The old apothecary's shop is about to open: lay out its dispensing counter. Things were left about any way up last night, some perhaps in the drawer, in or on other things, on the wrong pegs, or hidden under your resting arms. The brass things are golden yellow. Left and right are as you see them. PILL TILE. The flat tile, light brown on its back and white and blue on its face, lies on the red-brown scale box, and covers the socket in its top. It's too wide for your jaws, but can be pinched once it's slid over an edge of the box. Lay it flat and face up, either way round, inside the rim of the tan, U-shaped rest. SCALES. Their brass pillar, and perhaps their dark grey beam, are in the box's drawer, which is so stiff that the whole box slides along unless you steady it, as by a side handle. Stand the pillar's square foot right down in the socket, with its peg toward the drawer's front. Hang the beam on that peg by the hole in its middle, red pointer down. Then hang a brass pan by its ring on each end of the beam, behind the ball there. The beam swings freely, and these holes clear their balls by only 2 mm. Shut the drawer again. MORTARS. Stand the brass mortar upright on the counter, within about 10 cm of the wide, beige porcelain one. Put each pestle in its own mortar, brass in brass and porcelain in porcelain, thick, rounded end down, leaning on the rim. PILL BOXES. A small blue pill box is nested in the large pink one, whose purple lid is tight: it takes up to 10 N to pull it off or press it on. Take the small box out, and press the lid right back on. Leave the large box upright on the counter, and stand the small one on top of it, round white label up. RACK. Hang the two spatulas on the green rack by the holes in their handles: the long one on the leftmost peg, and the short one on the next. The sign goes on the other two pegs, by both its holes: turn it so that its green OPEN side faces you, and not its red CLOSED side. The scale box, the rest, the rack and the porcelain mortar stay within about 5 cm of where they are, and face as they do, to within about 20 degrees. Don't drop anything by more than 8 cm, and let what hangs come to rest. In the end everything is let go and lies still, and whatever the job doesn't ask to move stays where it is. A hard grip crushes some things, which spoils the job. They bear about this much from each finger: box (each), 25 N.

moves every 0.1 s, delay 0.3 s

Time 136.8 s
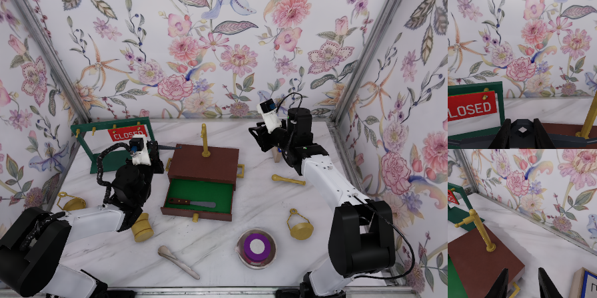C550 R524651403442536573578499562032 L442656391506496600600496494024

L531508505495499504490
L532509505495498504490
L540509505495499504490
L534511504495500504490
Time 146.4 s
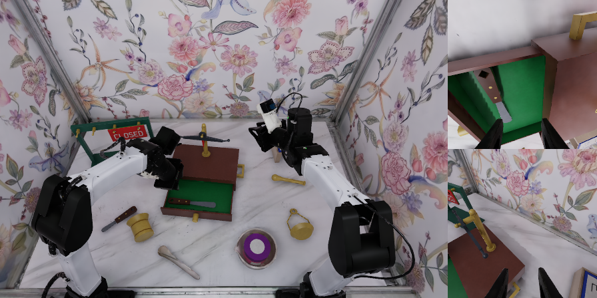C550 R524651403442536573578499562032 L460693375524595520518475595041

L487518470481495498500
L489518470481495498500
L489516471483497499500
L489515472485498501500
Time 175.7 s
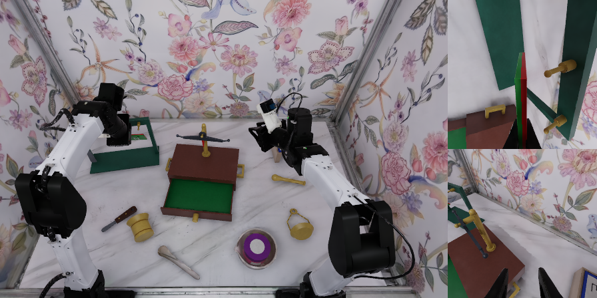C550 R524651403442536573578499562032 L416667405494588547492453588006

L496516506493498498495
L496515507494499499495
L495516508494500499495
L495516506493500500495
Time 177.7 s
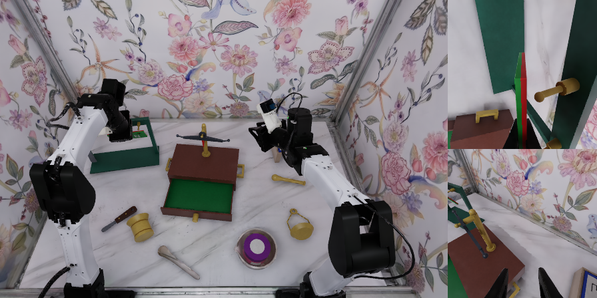C550 R524651403442536573578499562032 L414671411495591541485458590006

L499497503502499500495
L499496503
L498498504
L498497505
L498498506
L498500506
L498499507
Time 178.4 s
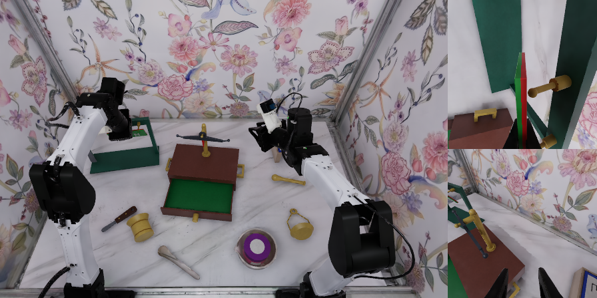C550 R524651403442536573578499562032 L414669411495590543485457589006

L498498508
L498499510
L497499512
L497500513503499500495
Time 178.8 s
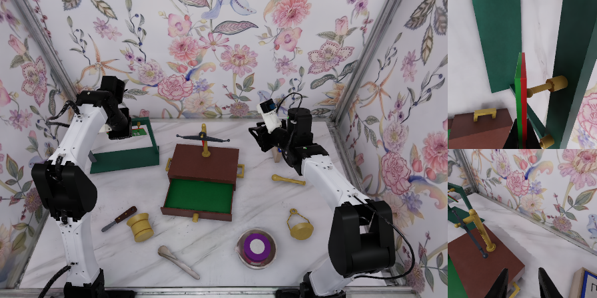C550 R524651403442536573578499562032 L414669412495591541485458590006

L497502512
L498502509
L498502507
L498502506
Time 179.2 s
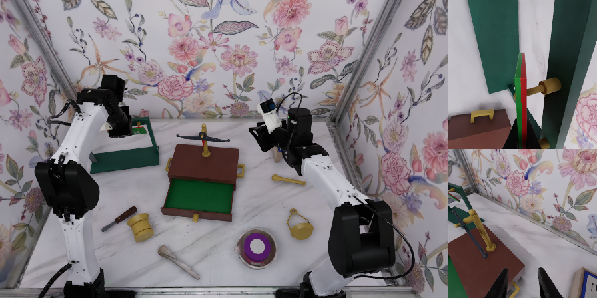C550 R524651403442536573578499562032 L414669414495591541485458590006

L498502506
L498502506
L499502506
L499502505
L499501503
L499499502
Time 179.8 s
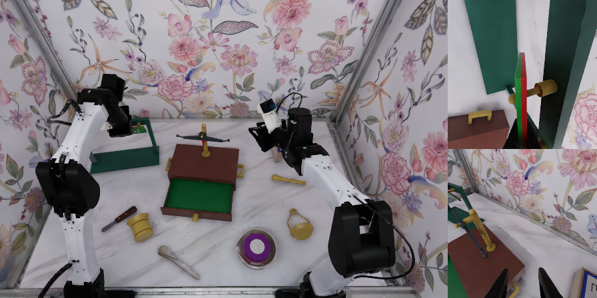C550 R524651403442536573578499562032 L413669415495591542484458589006

hold
hold
hold
hold
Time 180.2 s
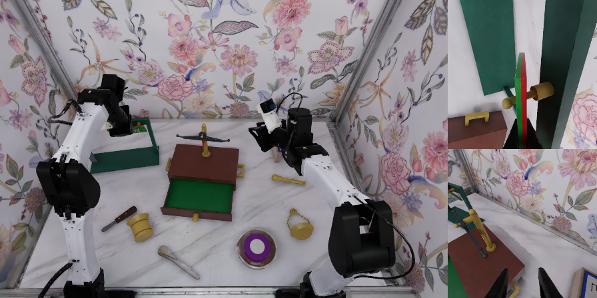C550 R524651403442536573578499562032 L413669416495590543484457589006

hold
L500501499500500500520
L500501499500500500520
L500501499500500500515
hold
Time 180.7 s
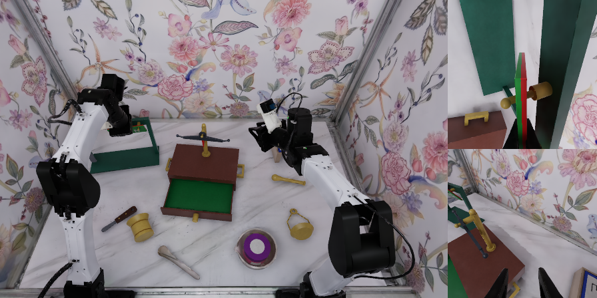C550 R524651403442536573578499562032 L413669416495590543484456589008

L500501498
L500502498
L500492495
L501483492
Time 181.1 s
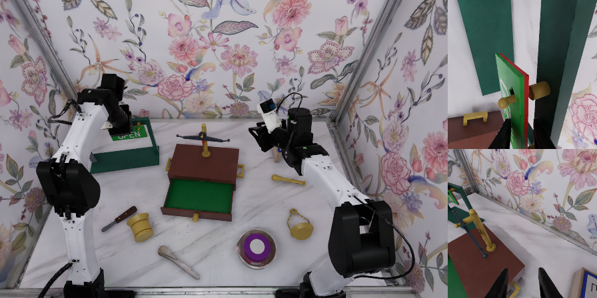C550 R524651403442536573578499562032 L413669417495590544484456588024

L502473488
L502468485
L504475476
L506482467496500500500
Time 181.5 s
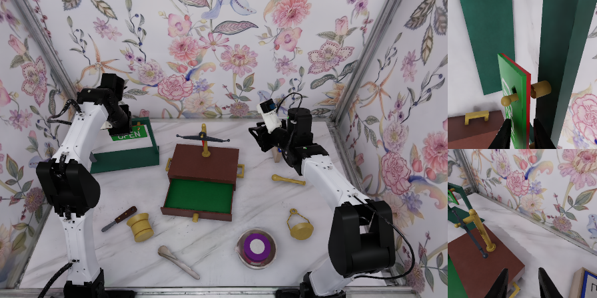C550 R524651403442536573578499562032 L413667416495590544484456588024

L506486459496505501500
L507482456498510502500
L507484463499518503500
L508487475500524504500
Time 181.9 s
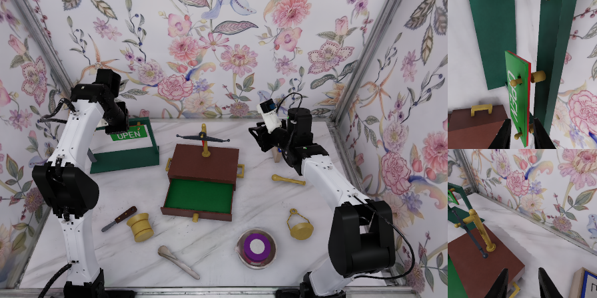C550 R524651403442536573578499562032 L413663411495591542483458589024

L508495484499528504500
L508501485498529504500
L506501483498530504500
L504497482499530504500
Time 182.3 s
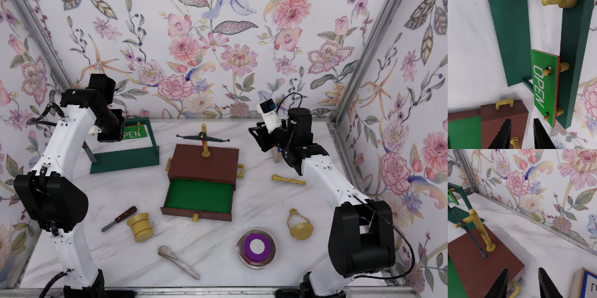C550 R524651403442536573578499562032 L414661400497592539497461592024

L504494482499530504500
L505495482499530504500
L505498480498530504505
L504501477496530504505
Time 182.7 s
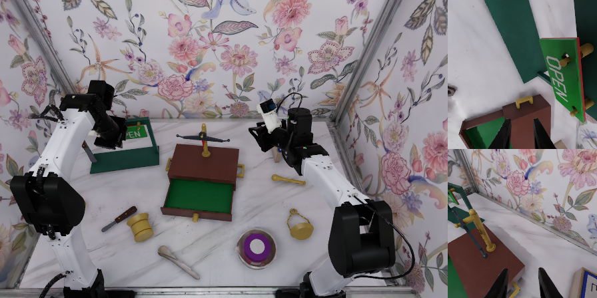C550 R524651403442536573578499562032 L414665396503594533523467592024

L504500477496530504500
L504500476496530504500
L504502475496530503500
L504502474496530503500
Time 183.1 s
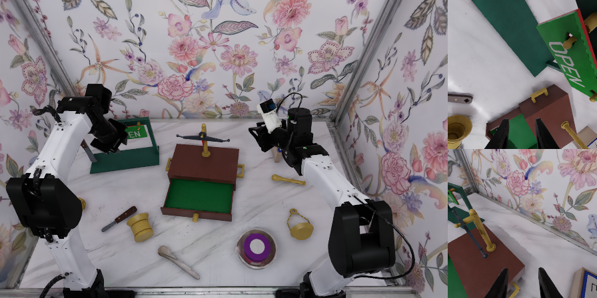C550 R524651403442536573578499562032 L414667393507596529547471583029

L503503475496530504500
L504503476496530504500
L504504476496530504500
L503505475496530503500
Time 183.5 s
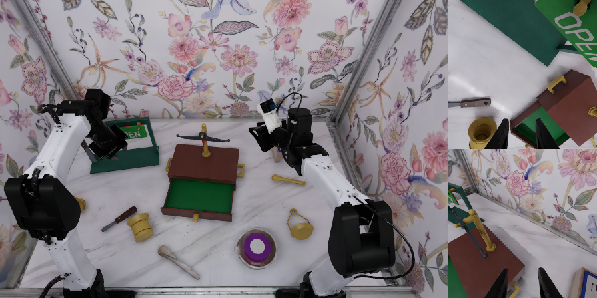C550 R524651403442536573578499562032 L415670388510597521569478569029

L503506475495530503500
L503506475495530503500
L503507476496530503505
L503508475496530504505
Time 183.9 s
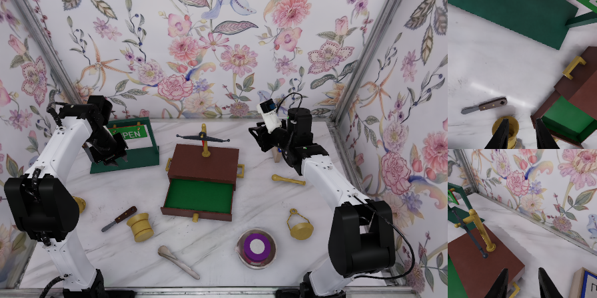C550 R524651403442536573578499562032 L415674384510598515584484552029

L503508475496530504500
L502508478496530504500
L502509479497530504500
L502511479497530505500
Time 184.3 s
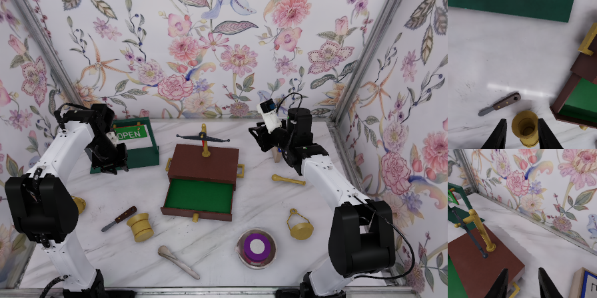C550 R524651403442536573578499562032 L415679378510599505596489525033

L503512479497530505500
L502511481497530505500
L501512482497530505500
L501513482497530505500
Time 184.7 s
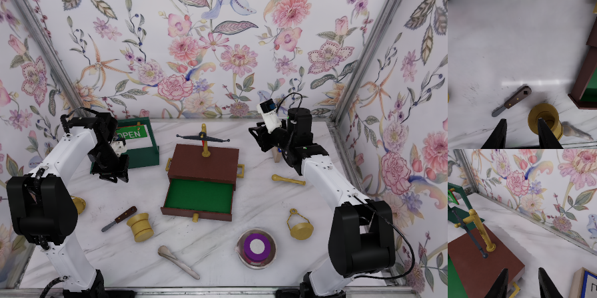C550 R524651403442536573578499562032 L415685372507600497600493500033

L501513481497530505500
L501512482498530505500
L500512483498530504505
L500511485498528504505
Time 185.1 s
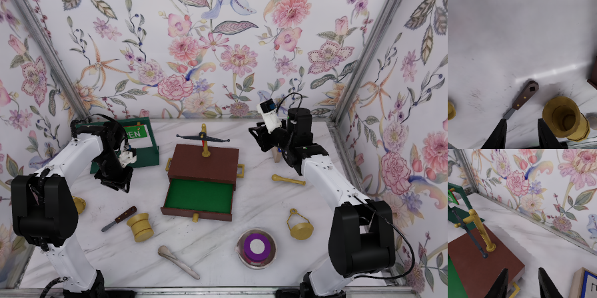C550 R524651403442536573578499562032 L415692367501600492596497474033

L500507489498522503500
L501504491499519503500
L501503491499517503500
L501503490498515503500
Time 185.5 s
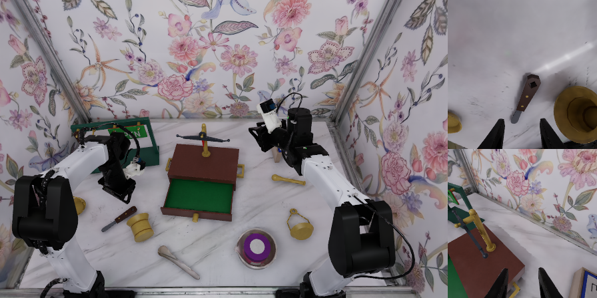C550 R524651403442536573578499562032 L416698363495599489588499452038

L501502490498514502500
L501499492499511502500
L501500491499510501500
L501500491498511502500
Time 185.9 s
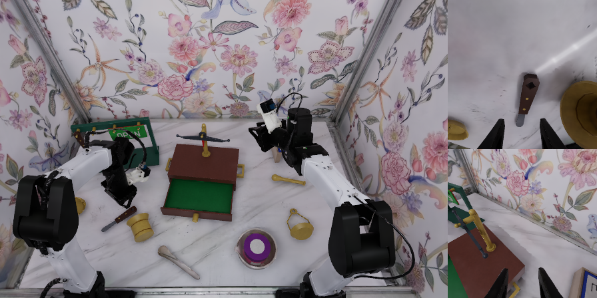C550 R524651403442536573578499562032 L416701360490599488578500438038

L501500491498511502500
L501498492498509501500
L501497493499506501500
L501495494499504501500
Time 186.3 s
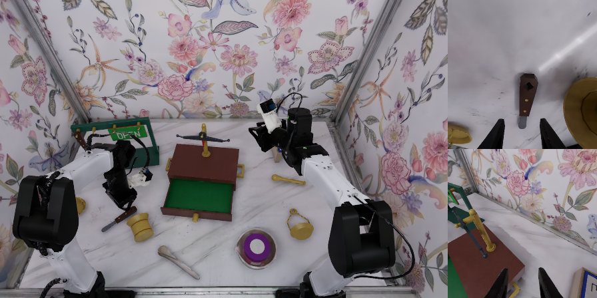C550 R524651403442536573578499562032 L416703359488599488573501431038

L501495494499503500500
L502494494
L502494494
L502495494
